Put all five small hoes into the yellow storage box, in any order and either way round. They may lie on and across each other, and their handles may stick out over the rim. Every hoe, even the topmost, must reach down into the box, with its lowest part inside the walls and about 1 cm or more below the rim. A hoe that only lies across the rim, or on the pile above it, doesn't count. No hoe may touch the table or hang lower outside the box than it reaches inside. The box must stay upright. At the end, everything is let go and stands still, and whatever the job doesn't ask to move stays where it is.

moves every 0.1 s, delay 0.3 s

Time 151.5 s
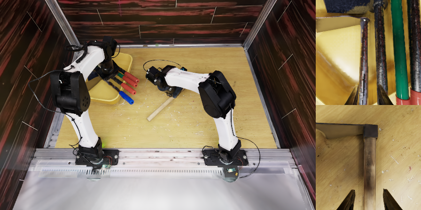C561 R525690381539581543572502431039 L433679393485597519575499566027

R528495489497488499500 L533484489501517499500
R534491486498486500500 L539485490504521499500
R535486487500486501500 L545485492506523498500
R533485488500485502500 L546488494507524498500
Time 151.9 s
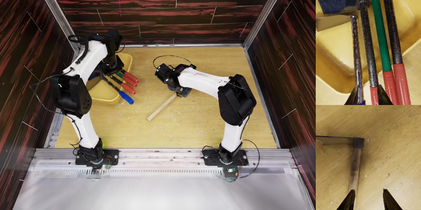C561 R535683376538581545577499437039 L442670391486597520583500556027

R531489488499484501500 L545493495507524498500
R531491488499484500500 L545499496506524498500
R531491488499483500500 L546501497507524498500
R530491488499483500500 L547502498507524497500
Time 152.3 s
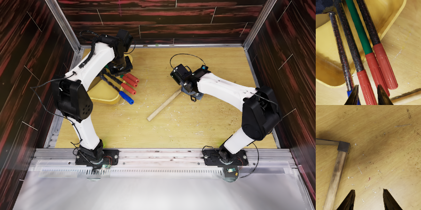C561 R548678370532581548584499446039 L455666388492596528593498536027

R530491488499483500500 L547503499508524497500
R529491487498482500500 L548504499508523497506
R529492487498481500500 L548505499509523496506
R528493486498481500500 L548507500509523496507
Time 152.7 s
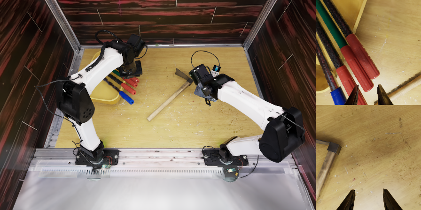C561 R559674365527581551589499455039 L466668386498595532599497517027

R527494485497480500500 L548509500508524496500
R526495484497479500500 L548510501508523496506
R525495485497478500500 L549512501508524496500
R520497486497478500500 L549518500507524497506
